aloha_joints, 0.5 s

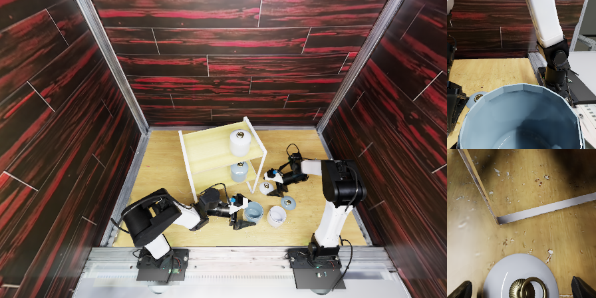R joints 2 113 59 -34 -50 -89, 318 -163 24, -1 76 -65, 100 1 0, 86. L joints -52 94 22 64 44 6, 137 -53 148, -10 -99 -11, -100 10 2, 75. Camera -114 59 876, 62 0 -78, 0 -100 0
[-0.904, 1.633, 0.381, 1.121, 0.765, 0.098, 0.87, 0.034, 1.974, 1.036, -0.596, -0.866, -1.548, 0.99]

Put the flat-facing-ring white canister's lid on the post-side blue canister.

[-0.904, 1.633, 0.381, 1.121, 0.765, 0.098, 0.67, 0.034, 1.972, 1.018, -0.570, -0.865, -1.529, 1.00]
